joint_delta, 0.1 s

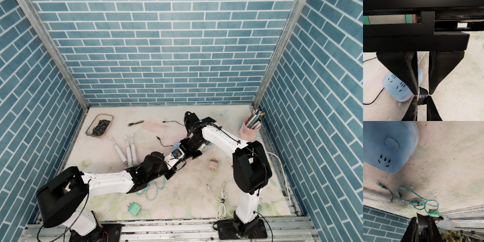R joints 28 106 83 -61 -28 83, 285 -64 111, -14 46 -88, -81 -56 -17, 16. L joints -53 92 41 23 -3 11, 270 -41 113, 57 -67 -48, -81 -55 -19, 13. Camera -133 -47 881, 65 -2 -76, -3 -100 0

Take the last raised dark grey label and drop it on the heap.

R477498505480499473520 L529451480464521504487
